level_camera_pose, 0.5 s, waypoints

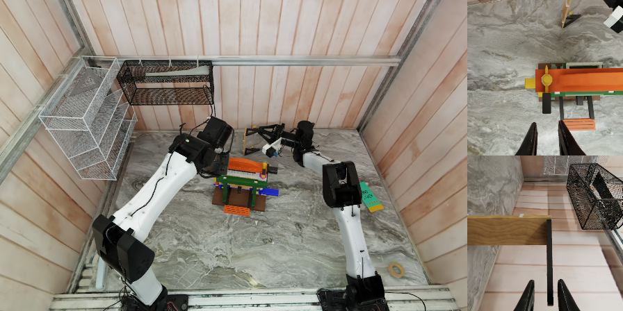R 121 758 752, -91 1 41, 0 -100 1, 24. L -57 638 477, 8 87 49, 99 0 -16, 22. Camera 887, 0 78 63, 100 0 0
R530689438409501541500400501024 L486660369508587549599500484022

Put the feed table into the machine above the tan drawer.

R530690438409501541500400501017 L486660369508587549599500484021
